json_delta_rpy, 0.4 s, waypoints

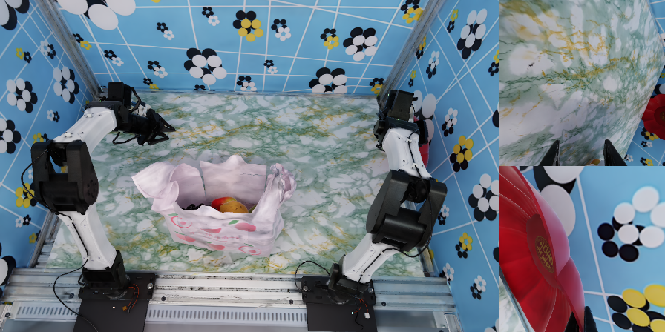R 383 -547 206, 22 -82 -52, -28 -56 78, 2. L 450 214 123, 31 -61 -73, 35 -64 69, 35. Camera -137 -49 900, 52 0 -86, 2 -100 1

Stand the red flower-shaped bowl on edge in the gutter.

{"right": {"position": {"x": 3.8, "y": -8.5, "z": -10.4}, "rotation": {"roll": 3.7, "pitch": -1.5, "yaw": 0.5}, "grip": 0.00}, "left": {"position": {"x": -0.1, "y": 0.0, "z": 0.2}, "grip": 0.39}}
